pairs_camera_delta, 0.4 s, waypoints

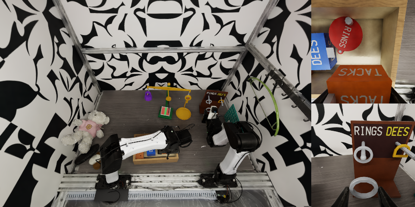R 382 56 947, 17 -71 69, 99 11 -13, 40. L 68 266 767, 0 47 89, 100 -4 2, 66. Camera 903, 0 -62 -78

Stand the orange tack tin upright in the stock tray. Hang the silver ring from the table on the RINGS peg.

R: position x=+2 y=-37 z=-11 rotation rx=+6.1 ry=-0.1 rz=+0.8 grip=-7 | L: position x=-1 y=+0 z=+1 rotation rx=+0.3 ry=-0.3 rz=-0.3 grip=-11
